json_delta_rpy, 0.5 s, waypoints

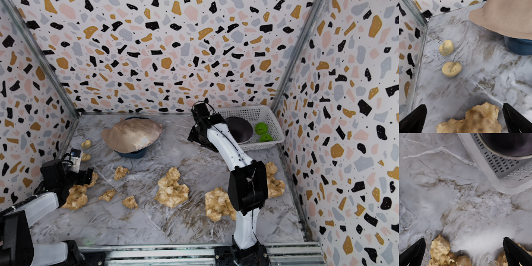R 421 -183 178, 37 -3 -93, -40 -91 -13, 90. L 357 361 99, 82 5 -58, -10 -97 -22, 90. Camera -130 -106 930, 63 -6 -78, -5 -100 4

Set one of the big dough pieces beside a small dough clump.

{"right": {"position": {"x": -58.4, "y": 128.8, "z": -60.2}, "rotation": {"roll": -2.4, "pitch": 10.3, "yaw": -18.8}}, "left": {"position": {"x": -19.6, "y": -6.2, "z": -19.8}, "rotation": {"roll": -2.8, "pitch": 26.3, "yaw": -48.0}}}
